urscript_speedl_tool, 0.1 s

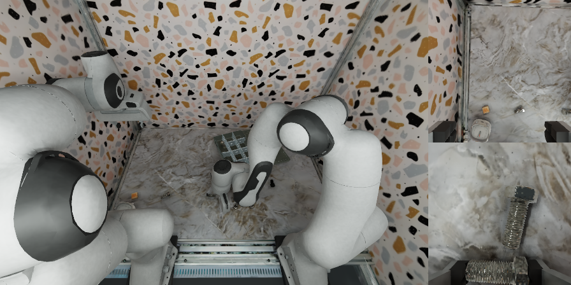R 43 879 379, 0 100 0, -26 0 97, 49. L -338 511 521, 0 100 0, 100 0 3, 78. Camera 894, 1 76 65, 100 -1 0

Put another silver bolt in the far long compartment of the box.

speedl(in_tool([-0.047, 0.179, -0.183, 0.03, 0.02, -0.05]), a=5) # right
rq_move(131) # right
speedl(in_tool([0.000, 0.000, 0.000, 0.00, 0.00, 0.00]), a=5) # left
rq_move(0) # left
